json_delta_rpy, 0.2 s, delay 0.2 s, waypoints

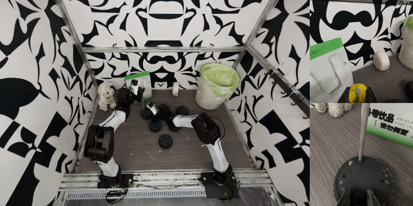R 443 110 57, 53 69 -50, 79 -61 -1, 23. L 499 158 267, 84 -53 -12, -53 -84 3, 22. Camera -129 98 898, 63 -3 -78, -2 -100 2

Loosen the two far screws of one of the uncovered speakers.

{"right": {"position": {"x": -5.8, "y": -3.0, "z": -14.6}, "rotation": {"roll": -1.7, "pitch": 1.5, "yaw": 0.4}, "grip": 0.23}, "left": {"position": {"x": -13.4, "y": -1.6, "z": -1.8}, "rotation": {"roll": 1.0, "pitch": -2.0, "yaw": 0.5}, "grip": 0.00}}
